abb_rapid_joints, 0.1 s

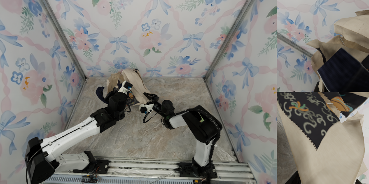R joints 32 110 42 70 -17 -67, 390 -2 176, 65 76 2, 28 -26 93, 61. L joints -46 71 57 -5 -60 29, 338 161 323, 95 26 -17, 6 -70 -71, 6. Camera -94 2 850, 62 4 -78, 3 -100 -3
T_ROB_R: MoveAbsJ [32.1,110.3,42.0,69.6,-17.3,-67.5], vmax, fine, tool0;
T_ROB_R: g_MoveTo 61.2;
T_ROB_L: MoveAbsJ [-46.0,71.4,57.1,-4.7,-60.5,29.4], vmax, fine, tool0;
T_ROB_L: g_MoveTo 5.9;

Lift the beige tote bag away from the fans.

T_ROB_R: MoveAbsJ [32.1,110.7,42.0,70.3,-16.7,-67.9], vmax, fine, tool0;
T_ROB_R: g_MoveTo 20.3;
T_ROB_L: MoveAbsJ [-45.9,71.6,57.3,-5.0,-60.0,29.6], vmax, fine, tool0;
T_ROB_L: g_MoveTo 0.0;
